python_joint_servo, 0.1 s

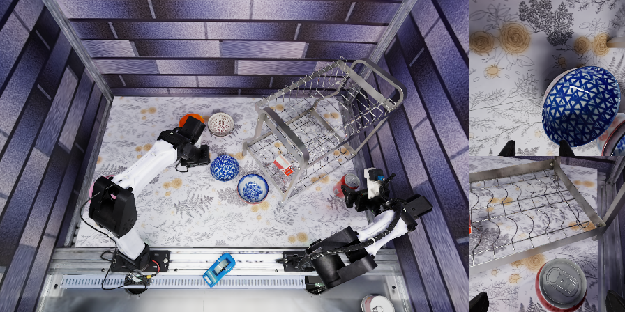R joints -62 69 46 -46 -56 -66, 230 -449 160, 84 20 -51, 24 -97 1, 92. L joints -29 102 83 -53 10 -32, 340 91 112, 19 -28 -94, 1 -96 29, 36. Camera -86 -17 980, 46 -1 -89, 0 -100 1
right.servo_j([-1.085, 1.201, 0.798, -0.796, -0.978, -1.149])
right.gripper.move(0.092)
left.servo_j([-0.503, 1.784, 1.446, -0.925, 0.170, -0.567])
left.gripper.move(0.036)

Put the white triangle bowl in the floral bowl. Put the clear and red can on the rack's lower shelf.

right.servo_j([-1.112, 1.217, 0.772, -0.721, -1.043, -1.119])
right.gripper.move(0.094)
